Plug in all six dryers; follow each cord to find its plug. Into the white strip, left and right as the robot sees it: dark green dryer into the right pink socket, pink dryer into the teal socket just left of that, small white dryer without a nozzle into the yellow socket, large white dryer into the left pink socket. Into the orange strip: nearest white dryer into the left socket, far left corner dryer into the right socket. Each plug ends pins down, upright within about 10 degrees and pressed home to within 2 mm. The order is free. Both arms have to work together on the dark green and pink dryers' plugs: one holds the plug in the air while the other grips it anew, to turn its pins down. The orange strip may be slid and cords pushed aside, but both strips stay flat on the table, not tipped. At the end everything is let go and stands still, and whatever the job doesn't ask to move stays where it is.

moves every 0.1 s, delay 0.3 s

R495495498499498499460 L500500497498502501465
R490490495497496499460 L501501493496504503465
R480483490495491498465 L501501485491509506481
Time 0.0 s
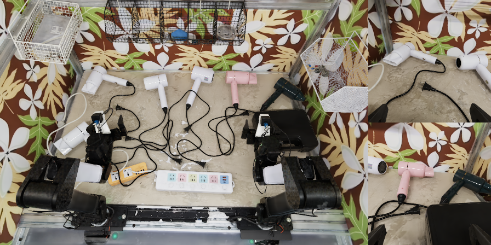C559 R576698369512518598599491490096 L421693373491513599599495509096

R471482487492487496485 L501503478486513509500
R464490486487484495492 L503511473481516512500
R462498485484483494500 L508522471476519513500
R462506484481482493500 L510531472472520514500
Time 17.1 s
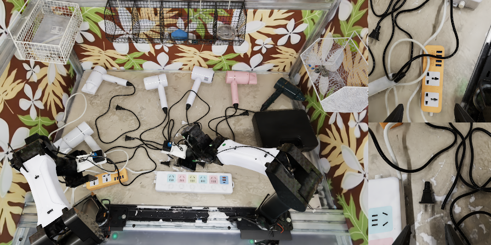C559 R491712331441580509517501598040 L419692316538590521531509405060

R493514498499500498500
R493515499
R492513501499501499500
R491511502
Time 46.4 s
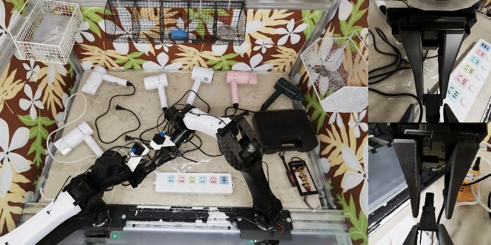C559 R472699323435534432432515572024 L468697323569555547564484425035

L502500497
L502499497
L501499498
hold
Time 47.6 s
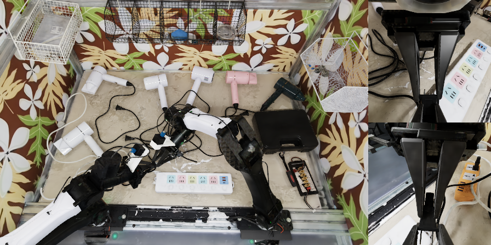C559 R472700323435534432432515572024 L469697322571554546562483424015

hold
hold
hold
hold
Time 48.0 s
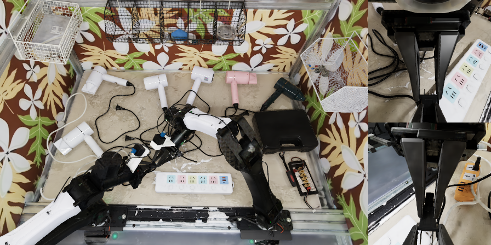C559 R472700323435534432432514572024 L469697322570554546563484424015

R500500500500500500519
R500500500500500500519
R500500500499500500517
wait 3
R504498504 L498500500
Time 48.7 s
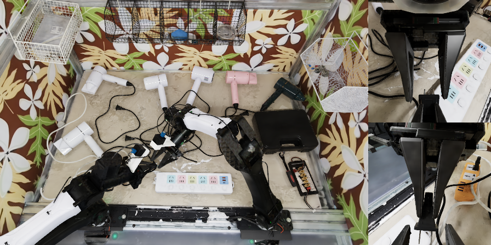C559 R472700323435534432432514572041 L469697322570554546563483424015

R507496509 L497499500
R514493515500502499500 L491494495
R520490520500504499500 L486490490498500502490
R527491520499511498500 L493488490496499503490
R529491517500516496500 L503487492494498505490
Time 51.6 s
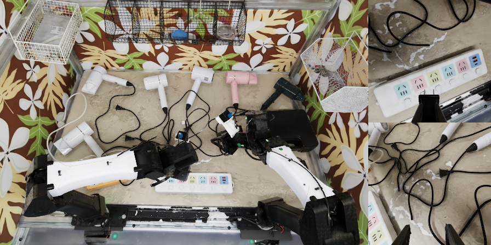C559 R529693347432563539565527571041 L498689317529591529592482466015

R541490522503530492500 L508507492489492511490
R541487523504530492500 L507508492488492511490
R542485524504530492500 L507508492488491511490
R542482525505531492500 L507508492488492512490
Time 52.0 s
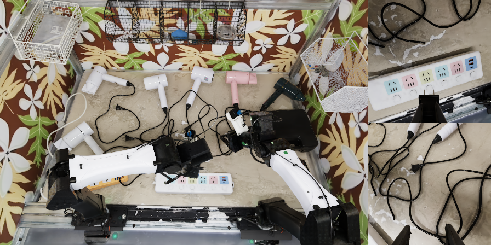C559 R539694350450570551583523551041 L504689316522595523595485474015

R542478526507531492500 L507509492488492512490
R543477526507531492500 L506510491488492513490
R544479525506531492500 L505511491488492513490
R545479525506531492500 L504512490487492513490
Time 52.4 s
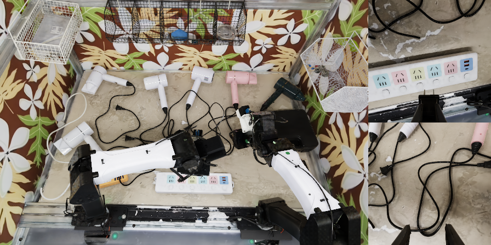C559 R550695353471575559595516527041 L511690316515598516598488483015

R541480523506528493500 L499520490489493512490
R536480520506525493500 L494525491491495511490
R530480518507521494500 L490527492493496510490
R526479516507517495500 L491525494494497509490
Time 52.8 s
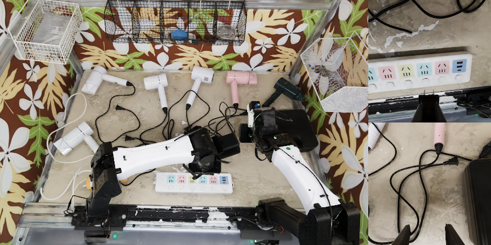C559 R560694357492578562600509501041 L517692315509599508599492491015

R521480514508514496500 L491525496495498508490
R518480513508511497500 L491524497496498507490
R515480513508510497500 L491523497497499507490
R514480513508509497500 L492521497498499506490
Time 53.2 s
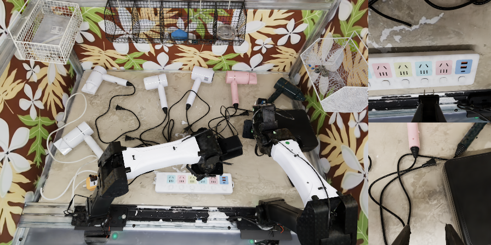C559 R566694360507579561599504485041 L518697314505600504600495495015

R513480513508508497500 L492520497498499506490
R512480513508507497500 L491520498498499506490
R511480513508507498500 L491517498498499506490
R510480512508506498500 L492514498498500506490
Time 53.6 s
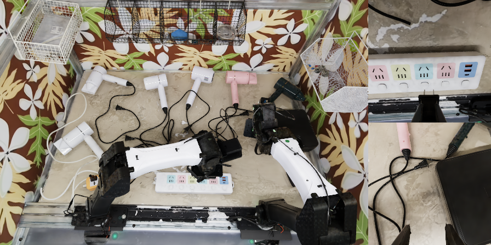C559 R569694360512579561598502479041 L518701313505600503600495495015

R509480512508505498500 L492511498498500506490
R509480511508505498500 L491511498498500507490
R509480511508504498500 L490511498498500507490
R508480512508504498500 L490510498498500507490
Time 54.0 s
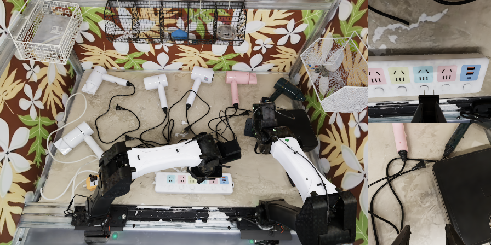C559 R570694361514579560597501477041 L518703313505600503600495496015

R507483510507503498500 L490509498498500506490
R504487508506502499500 L491505498498500505490
R502492505504501500500 L493502498499500503490
R501494503 L495501498
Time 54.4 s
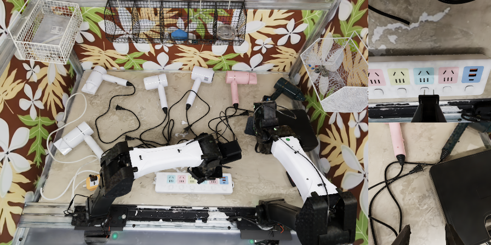C559 R571692362516577562597500474041 L518705313503600502600497496015

R499496502 L498501499
R499496501
R499498501
hold
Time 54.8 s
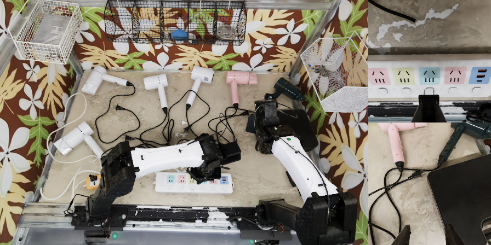C559 R572690363518575564596500473041 L516706313500600501600500496015

hold
hold
hold
L501504501502500500490
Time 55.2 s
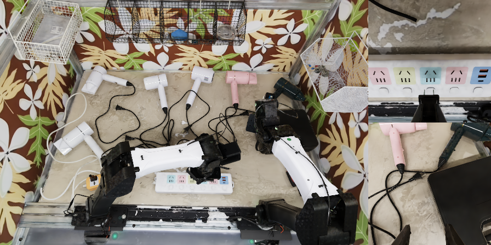C559 R572689364518574565596501473041 L516706313499600501600501496015

L502507501504500500490
L503508503505500500490
L505507504505500499490
L506507504505500498490
L505506504504499498490
L504506504504499498490
L505504504504499498490
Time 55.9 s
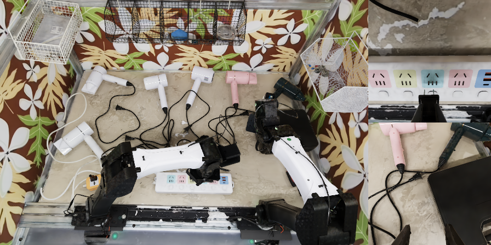C559 R572689364518574565596501473041 L515708313498600502600502495015

L505503504503500498490
L505502504503500498490
L504501503503500499490
L503501503
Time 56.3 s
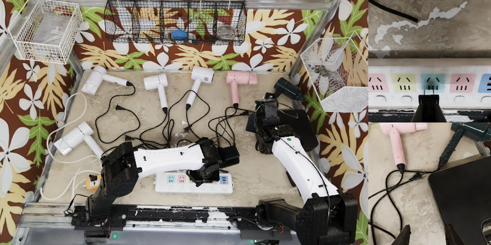C559 R572689364517574565596501473041 L515710313498600503600502496015

L503501503
L503500503
L503500502
L503500502
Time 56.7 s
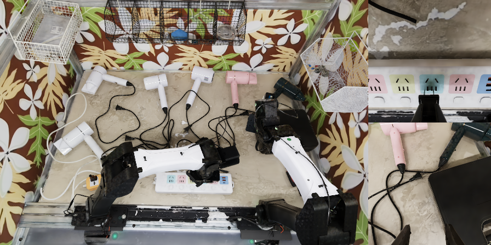C559 R572689364517574565596501473041 L515710313499600503600501496015

L502500501
hold
hold
hold
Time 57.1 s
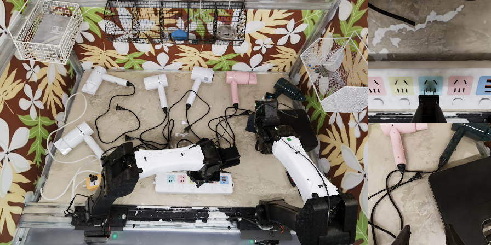C559 R572689364517574565596501473041 L516711313499600505600501495015

hold
L501499499
L502500498
L502500498
hold
L501501500
L501501501
L501502501
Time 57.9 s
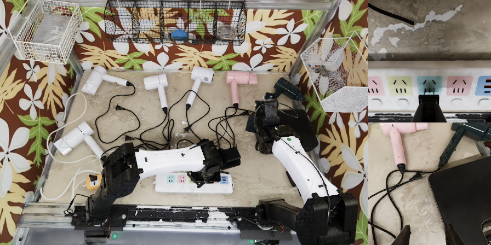C559 R572689364517574565596501473041 L516711313499600506600501496015

L500503500
L500502500
hold
hold
hold
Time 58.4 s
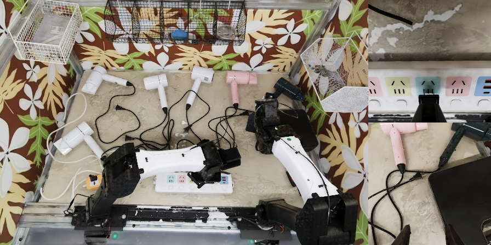C559 R572689364517574565596501473041 L517711313499600506600501496015

hold
hold
hold
hold
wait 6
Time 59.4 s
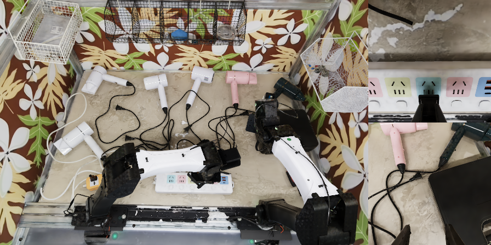C559 R572689364517574565596501473041 L516712313499600506600501496015

L500501500
L500502500
L500505500
L500508501
L500511501
L501513501
L501511500
L500514500
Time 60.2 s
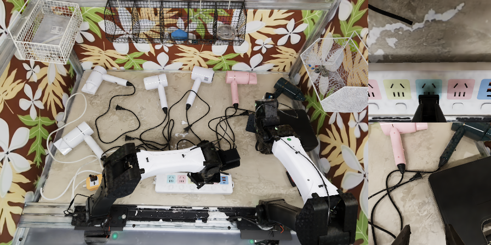C559 R572689364517574565596501473041 L516713313499600506600501496015

L499518500
L499517500
L499519500
L499522500
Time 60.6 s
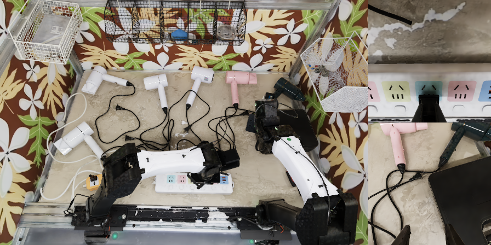C559 R572689364517574565596501473041 L516714313500600506600501496015

L499522500
L499522500
L499517499
L499509499
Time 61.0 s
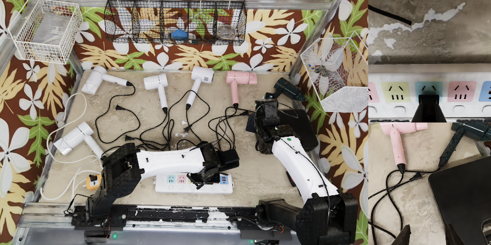C559 R572689364517574565596501473041 L516714313500600506600500496015

L499505499
L499502499
hold
hold
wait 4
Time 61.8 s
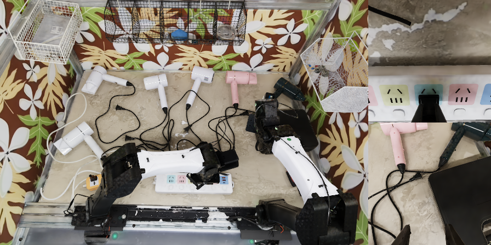C559 R572689364517574565596501473041 L516715313500600506600500496015

hold
hold
hold
R499499503500503500500 L500502500499500499521
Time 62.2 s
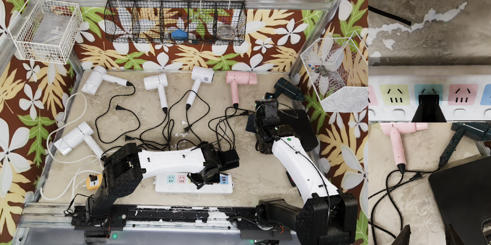C559 R572689364517574565596501473041 L516715313499600506600501496015

R497498506500506500500 L500502500499500499521
R495498513500514500500 L500491500499500499518
R493497518500519500500 L499478498
R492499521500524501500 L498462499
R494502520500527501500 L498450500
R496505518501529500500 L491454502
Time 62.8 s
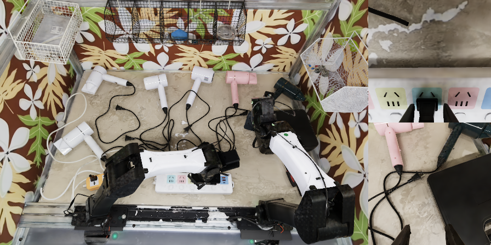C559 R571690366521575562594501467041 L517716313499600506600501496035

R497507516501529499500 L483462502
R498509515500529499500 L476469503
R498510514500529499500 L474469507
R497512513500529499500 L473471509
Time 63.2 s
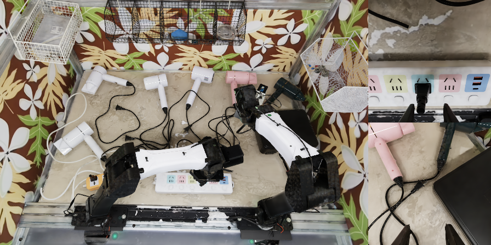C559 R567692375534577555585501447041 L518708314500600506600501496035

R497514511499529498500 L472475508
R496517510498529498500 L473479508
R497519509498529497500 L473482508
R497521507497528497500 L473484508
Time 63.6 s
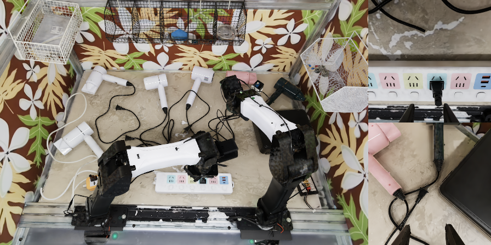C559 R564696384545578544567502426041 L512704316498600505600502497035

R498522504496527496500 L475486509501502497500
R501515497496520496500 L484485506501502496500
R502515491495515495500 L488487506501502495500
R503513488495512495500 L490488506502501495500
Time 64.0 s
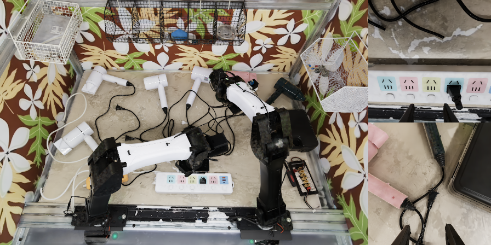C559 R561703393553579531545504411041 L504703319496600504600504497035

R501514493496510495500 L488490505501501496500
R501514494495508495500 L490488505501501495500
R502514491495505494500 L493487504502501495500
R502511490495503495500 L495487503502501495500
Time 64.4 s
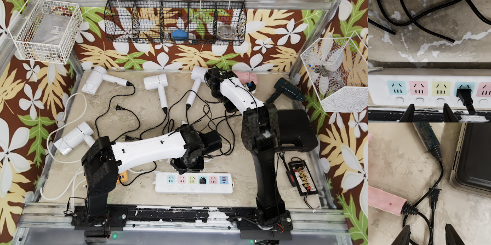C559 R560708396557579521530504405041 L501704321496600504600504496035

R503509489495501495500 L496486502502501495500
R503511489495500495500 L495487502502501495500
R502513489495500495500 L495487503502500496500
R502516490495500495500 L495487503501500496500
